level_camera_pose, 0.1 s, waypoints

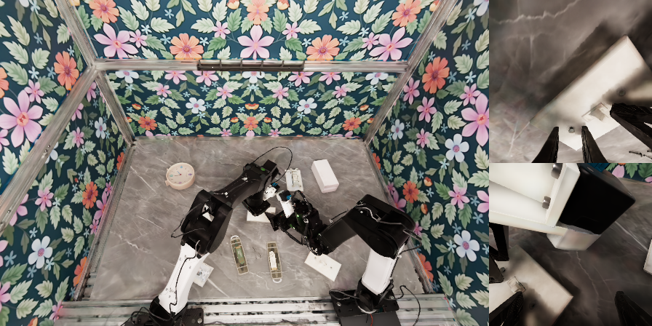R 142 886 467, -51 48 71, 82 1 58, 91. L 49 885 452, -1 100 -1, 64 0 -77, 22. Camera 923, 1 79 61, 100 -2 0
R535721367449548571582501558091 L512721363499600499564500423022

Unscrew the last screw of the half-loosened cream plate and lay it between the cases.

R537724366452553570582500557092 L512723362499600498564499423003
